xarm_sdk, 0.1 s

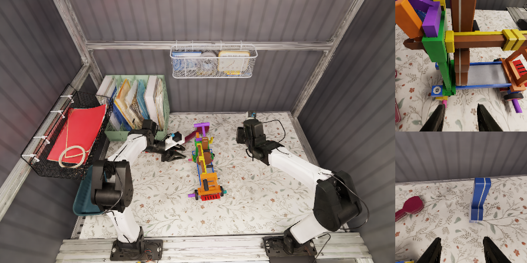R 452 -172 201, 86 -5 -51, -7 -100 -3, 48. L 358 127 161, 5 -86 -51, -100 -5 0, 37. Camera -107 67 894, 63 -1 -78, -2 -100 0
right.set_servo_cartesian([451.5, -172.1, 201.5, -177.1, -59.3, -6.6])
right.set_gripper_position(460)
left.set_servo_cartesian([357.7, 126.5, 161.0, -179.8, -59.6, -87.2])
left.set_gripper_position(351)

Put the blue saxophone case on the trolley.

right.set_servo_cartesian([480.9, -189.0, 187.7, -177.6, -61.1, -6.6])
left.set_servo_cartesian([357.8, 126.5, 161.1, -179.7, -59.6, -87.2])
left.set_gripper_position(353)
